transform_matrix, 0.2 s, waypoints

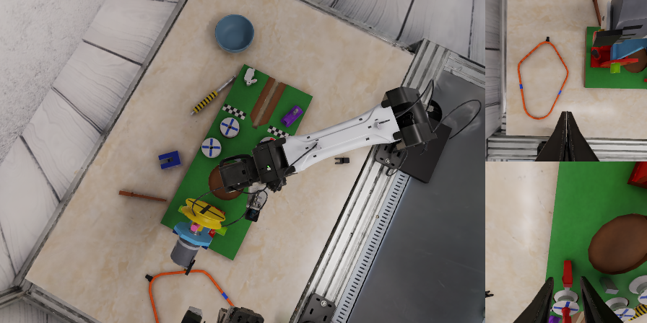R 302 -4 64, -1 5 -100, 98 20 0, 39. L 242 301 195, 41 0 -91, 3 -100 2, 0. Camera 318 72 845, 6 -12 -99, -89 -46 0
right matrix: -0.200 0.980 -0.012 0.302 0.978 0.200 0.054 -0.004 0.055 -0.001 -0.998 0.064; gripper: 0.039
left matrix: 0.910 0.031 0.413 0.242 0.035 -0.999 -0.002 0.301 0.413 0.016 -0.911 0.195; gripper: 0.000

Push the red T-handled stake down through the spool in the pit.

right matrix: -0.200 0.980 -0.006 0.304 0.978 0.200 0.057 -0.001 0.057 0.006 -0.998 0.056; gripper: 0.038
left matrix: 0.910 0.031 0.414 0.242 0.035 -0.999 -0.002 0.301 0.414 0.016 -0.910 0.195
